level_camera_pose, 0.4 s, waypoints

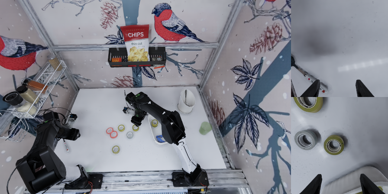R -48 795 446, -3 100 -2, 41 3 91, 60. L -463 792 350, 6 96 28, 98 -1 -18, 56. Camera 886, -1 77 64, 100 1 0
R488699361497600498541503591060 L384698338506596528598499482056

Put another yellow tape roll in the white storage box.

R480707360501600499548500588060
